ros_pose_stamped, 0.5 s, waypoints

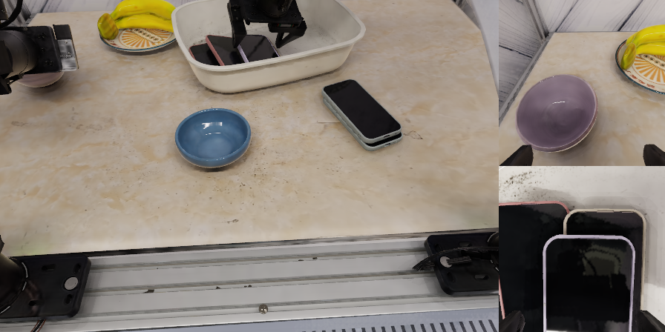R 467 -28 58, 31 25 -92, 23 -96 -19, 86. L 383 352 110, 88 20 -44, 18 -98 -8, 87. Camera -155 14 410, 65 -2 -76, -5 -100 -2
right_pose: {position: {x: 0.4668, y: -0.0281, z: 0.0583}, orientation: {x: -0.974, y: -0.099, z: -0.169, w: 0.112}}
right_gripper: {position: 0.0857}
left_pose: {position: {x: 0.3827, y: 0.3524, z: 0.1103}, orientation: {x: -0.846, y: -0.057, z: -0.523, w: 0.085}}
left_gripper: {position: 0.0872}

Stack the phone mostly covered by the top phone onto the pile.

right_pose: {position: {x: 0.4558, y: -0.0335, z: 0.0418}, orientation: {x: -0.980, y: -0.099, z: -0.143, w: 0.097}}
right_gripper: {position: 0.0872}
left_pose: {position: {x: 0.3828, y: 0.3525, z: 0.1106}, orientation: {x: -0.846, y: -0.057, z: -0.523, w: 0.085}}
